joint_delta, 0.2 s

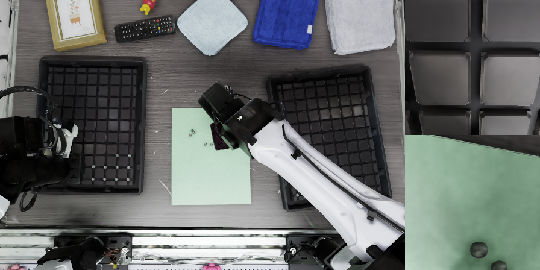R joints 41 121 87 -56 0 29, 301 -54 17, -1 0 -100, 20 -98 0, 19. L joints 9 84 45 -51 0 10, 217 341 33, -1 0 -100, -1 -100 0, 7. Camera 259 27 609, 7 -1 -100, 1 -100 1

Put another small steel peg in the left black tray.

R500500500500500500481 L500500500500500500513
